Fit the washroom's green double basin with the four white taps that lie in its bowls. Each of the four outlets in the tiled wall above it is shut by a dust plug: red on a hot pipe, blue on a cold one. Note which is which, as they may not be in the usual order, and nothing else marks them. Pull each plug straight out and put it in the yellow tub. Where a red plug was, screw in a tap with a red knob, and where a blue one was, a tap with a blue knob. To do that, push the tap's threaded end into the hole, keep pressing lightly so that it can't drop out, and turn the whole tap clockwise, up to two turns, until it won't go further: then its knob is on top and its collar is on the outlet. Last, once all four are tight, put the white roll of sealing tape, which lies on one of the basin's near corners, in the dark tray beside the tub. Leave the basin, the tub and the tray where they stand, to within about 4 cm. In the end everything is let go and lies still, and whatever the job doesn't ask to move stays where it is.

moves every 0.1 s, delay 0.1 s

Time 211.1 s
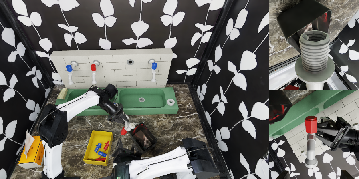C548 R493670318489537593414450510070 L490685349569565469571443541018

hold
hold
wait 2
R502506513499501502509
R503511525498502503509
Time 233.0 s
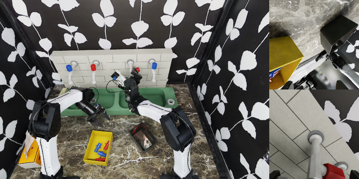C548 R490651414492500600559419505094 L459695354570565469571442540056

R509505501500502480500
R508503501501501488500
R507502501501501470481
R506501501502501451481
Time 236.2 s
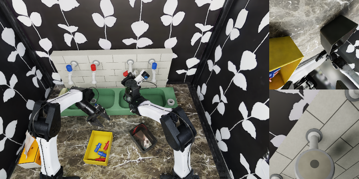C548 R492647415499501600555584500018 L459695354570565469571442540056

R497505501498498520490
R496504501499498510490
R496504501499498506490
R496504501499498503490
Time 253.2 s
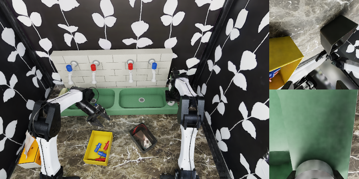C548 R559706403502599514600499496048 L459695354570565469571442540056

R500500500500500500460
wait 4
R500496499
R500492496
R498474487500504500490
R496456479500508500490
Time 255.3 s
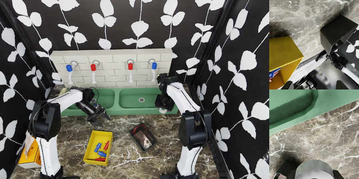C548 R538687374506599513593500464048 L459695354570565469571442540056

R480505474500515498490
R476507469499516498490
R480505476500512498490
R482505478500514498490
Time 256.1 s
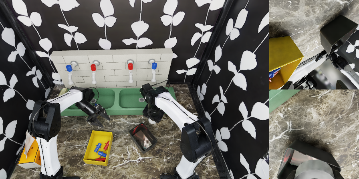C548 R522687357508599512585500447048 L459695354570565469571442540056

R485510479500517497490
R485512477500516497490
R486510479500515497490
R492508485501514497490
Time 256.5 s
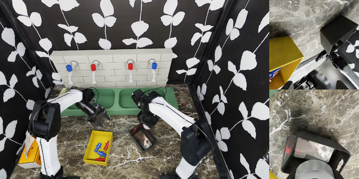C548 R515689351509599510578499438048 L459695354570565469571442540056

R494509490501514497490
R497510491500513497490
R498511493500512497490
R499511494500511496490
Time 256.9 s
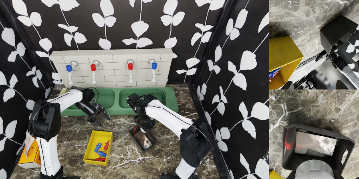C548 R512690347510599510571500430048 L459695354570565469571442540056

R499512494500510496490
R499512494500509496490
R499514494500509496490
R501512495500508496490
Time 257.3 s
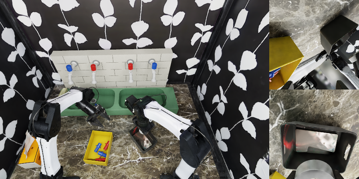C548 R510691345510599509565500424048 L459695354570565469571442540056

R502511498500506496490
R504509499499504496490
R505509500499502495490
R505509499499501495490
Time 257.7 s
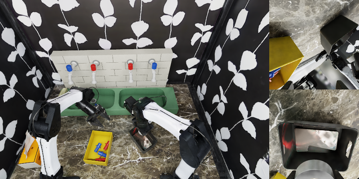C548 R509692345510599509562501421048 L459695354570565469571442540056

R505509499499501495490
R504509499499501496490
R503507499499501497490
R502505500
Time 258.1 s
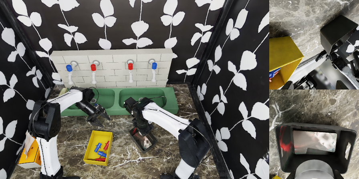C548 R510693345513599509561499420048 L459695354570565469571442540056

hold
hold
hold
hold
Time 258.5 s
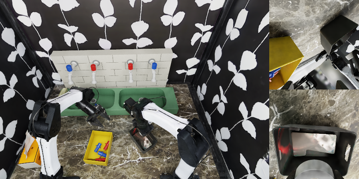C548 R511694345514599509560498420048 L459695354570565469571442540056

R498515498
R497530496
R497527496
R496528501
R494529506503500502490
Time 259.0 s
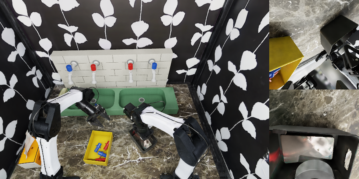C548 R512702342516598506561495421048 L459695354570565469571442540056

R495532505
R496531505
R494521507502500503490
R494514507503500503490
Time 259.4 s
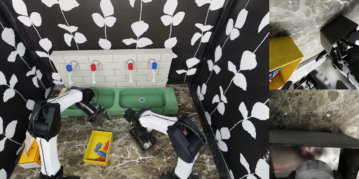C548 R512713342517598506561494421048 L459695354570565469571442540056

R495509506502500503490
R497507504
R498504503
R498502502
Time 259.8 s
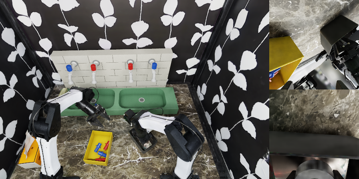C548 R511716343515598508561497421048 L459695354570565469571442540056

hold
hold
R500501500500500501514
R500501500500500500514
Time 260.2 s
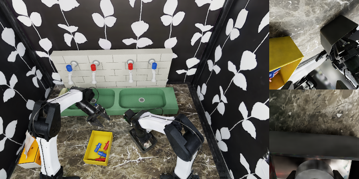C548 R510716343515599509561498421048 L459695354570565469571442540056

R500500500500500500513
hold
hold
hold
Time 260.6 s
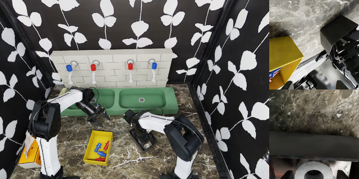C548 R510716343515599509561498421060 L459695354570565469571442540056

R500493501
R500488501
R500469501
R499450501
R499432501
R502423498
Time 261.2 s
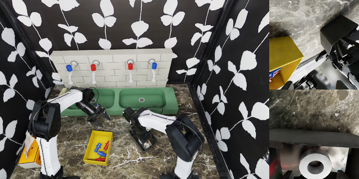C548 R509709344515599508561498421060 L459695354570565469571442540056

R506444494
R509468490497500498500
R511488488496500497500
R508493491497500498500
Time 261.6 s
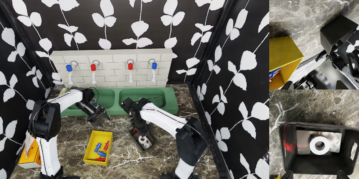C548 R509694345514599510561500421060 L459695354570565469571442540056

R504493495
R502493497
R501493498
R500493500
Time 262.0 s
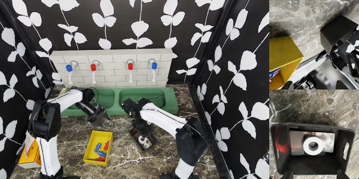C548 R510694343516598507561496421060 L459695354570565469571442540056

R498494501
R498496501
R498499501
hold
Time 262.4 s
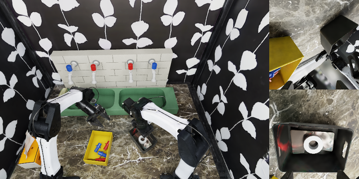C548 R510693343515599508561497421060 L459695354570565469571442540056

hold
hold
hold
hold
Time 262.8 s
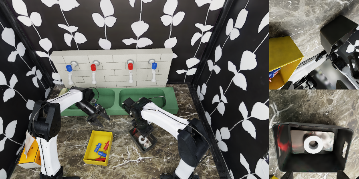C548 R510692343515599508561497421060 L459695354570565469571442540056

hold
hold
hold
hold
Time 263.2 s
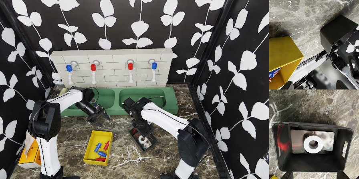C548 R510692343515599508561497421060 L459695354570565469571442540056

hold
hold
hold
hold
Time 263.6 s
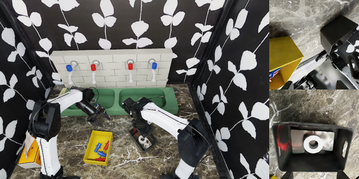C548 R510692343515599508561497421060 L459695354570565469571442540056

done
